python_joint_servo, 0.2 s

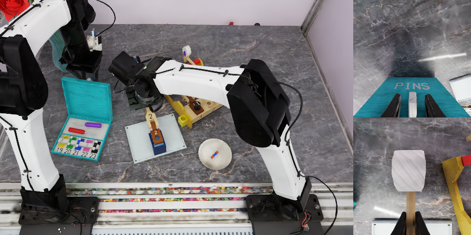R joints 56 125 100 -43 16 34, 324 89 73, 42 14 -90, 31 -95 0, 10. L joints -7 119 107 -84 0 4, 372 259 121, -12 0 -99, -19 -98 2, 31. Camera -120 2 709, 51 -2 -86, -1 -100 1
right.servo_j([0.973, 2.180, 1.751, -0.759, 0.275, 0.593])
right.gripper.move(0.010)
left.servo_j([-0.123, 2.073, 1.865, -1.464, 0.003, 0.069])
left.gripper.move(0.031)

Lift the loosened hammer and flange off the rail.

right.gripper.move(0.000)
left.servo_j([-0.121, 2.065, 1.888, -1.496, 0.003, 0.071])
left.gripper.move(0.032)
